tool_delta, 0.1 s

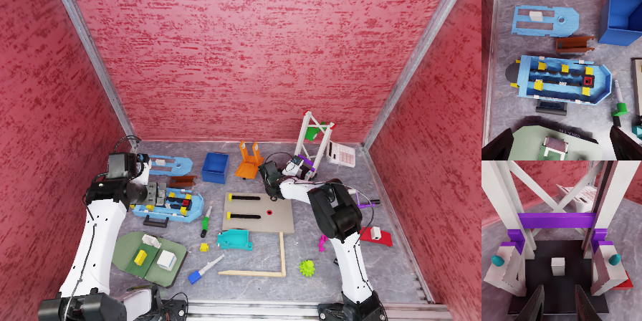R 237 835 623, 62 43 66, 73 -1 -68, 31. L -289 669 426, 1 85 53, 100 0 -1, 97. Camera 898, 0 76 65, 100 -1 0

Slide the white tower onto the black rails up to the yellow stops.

R501498515500501500499 L500500500500500500500
